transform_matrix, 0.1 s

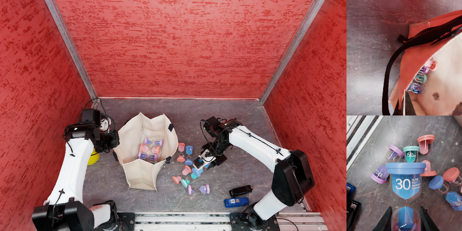R 215 -108 129, -20 29 -94, 80 60 2, 37. L 278 294 206, 41 -24 -88, 20 -92 34, 2. Camera -120 58 888, 63 -2 -77, 0 -100 2
right matrix: -0.565 0.800 -0.200 0.215 0.745 0.599 0.292 -0.108 0.353 0.016 -0.935 0.129; gripper: 0.037
left matrix: 0.892 0.198 0.406 0.278 0.314 -0.918 -0.242 0.294 0.325 0.343 -0.881 0.206; gripper: 0.002

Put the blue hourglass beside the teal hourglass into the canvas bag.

right matrix: -0.562 0.802 -0.203 0.216 0.740 0.597 0.310 -0.105 0.370 0.024 -0.929 0.134; gripper: 0.033
left matrix: 0.892 0.197 0.406 0.278 0.313 -0.919 -0.240 0.294 0.326 0.341 -0.882 0.206; gripper: 0.000
